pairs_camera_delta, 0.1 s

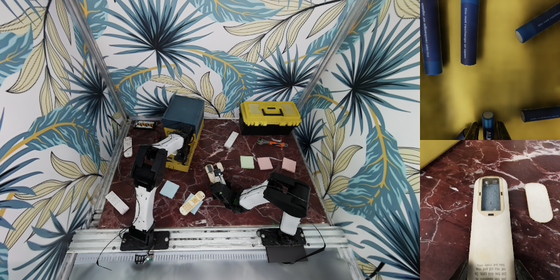R 31 229 938, -31 -24 92, 93 -27 24, 43. L -157 106 1008, -11 46 88, 23 -85 47, 18. Camera 901, 5 -60 -80

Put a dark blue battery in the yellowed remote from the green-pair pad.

R: position x=+0 y=+0 z=+0 grip=-43 | L: position x=+0 y=+1 z=+2 rotation rx=-0.1 ry=+0.1 rz=+0.1 grip=+1
